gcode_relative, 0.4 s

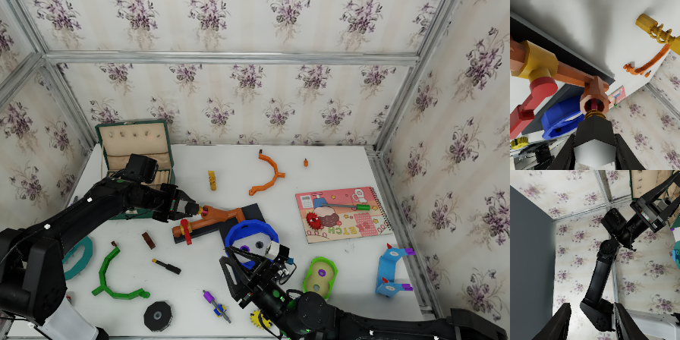R 144 -20 290, 64 73 24, -6 36 -93, 41. L 363 116 135, 25 -65 -72, 84 -22 49, 34. Camera -113 -62 867, 65 -1 -76, 0 -100 2

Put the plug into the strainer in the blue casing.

T1 G91 G1 X0.0 Y0.0 Z0.0 A0.0 B0.0 C0.0 S41.0
T2 G91 G1 X2.6 Y-6.7 Z-6.5 A0.0 B0.0 C0.0 S0.0
